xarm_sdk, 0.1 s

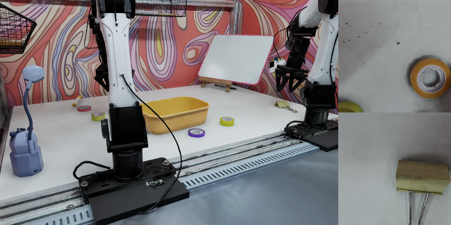R 213 -417 82, 12 10 -99, -13 -98 -12, 58. L 424 201 107, 21 -24 -95, -66 -75 4, 78. Camera -461 437 320, 85 -42 -32, -45 -89 0
right.set_servo_cartesian([213.1, -416.8, 82.4, -173.1, -6.2, -8.0])
right.set_gripper_position(531)
left.set_servo_cartesian([423.6, 200.7, 107.0, 177.7, -18.3, -40.8])
left.set_gripper_position(723)

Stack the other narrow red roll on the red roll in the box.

right.set_servo_cartesian([213.0, -416.6, 82.6, -173.0, -6.2, -7.9])
right.set_gripper_position(520)
left.set_servo_cartesian([486.9, 260.0, 98.0, 179.6, -16.4, -14.1])
left.set_gripper_position(729)
